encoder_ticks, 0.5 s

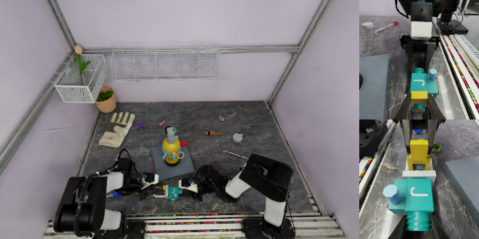R joints 54 110 27 49 -31 -20, 155 50 21, 1 87 -48, 100 -1 1, 33. L joints -2 82 20 -22 69 83, 156 139 75, 0 -94 -34, -100 0 1, 19. Camera -110 67 878, 63 -2 -77, -2 -100 0
2658,3298,2351,2607,1694,1824,33,2030,2977,2271,1796,2828,2997,19

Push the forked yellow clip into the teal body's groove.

2658,3297,2352,2600,1696,1824,0,2024,3039,2262,1857,2821,3003,0
